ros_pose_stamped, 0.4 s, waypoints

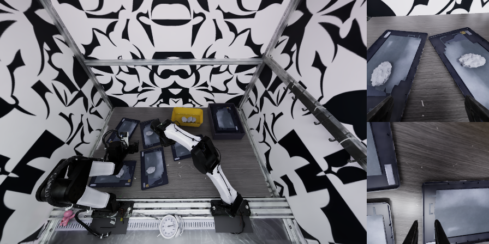R 356 23 59, 22 -9 -97, 24 -96 14, 23. L 374 295 52, 88 -3 -47, -4 -100 -2, 94. Camera -49 -55 801, 62 -1 -78, -1 -100 1
right_pose: {position: {x: 0.3563, y: 0.0226, z: 0.0594}, orientation: {x: 0.985, y: 0.128, z: 0.103, w: 0.057}}
right_gripper: {position: 0.0226}
left_pose: {position: {x: 0.3739, y: 0.2948, z: 0.0520}, orientation: {x: 0.857, y: -0.024, z: 0.515, w: 0.001}}
left_gripper: {position: 0.0944}

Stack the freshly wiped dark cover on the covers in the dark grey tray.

right_pose: {position: {x: 0.3283, y: 0.0136, z: 0.0482}, orientation: {x: 0.987, y: 0.125, z: 0.047, w: 0.086}}
right_gripper: {position: 0.0214}
left_pose: {position: {x: 0.3739, y: 0.2947, z: 0.0521}, orientation: {x: 0.857, y: -0.024, z: 0.515, w: 0.001}}
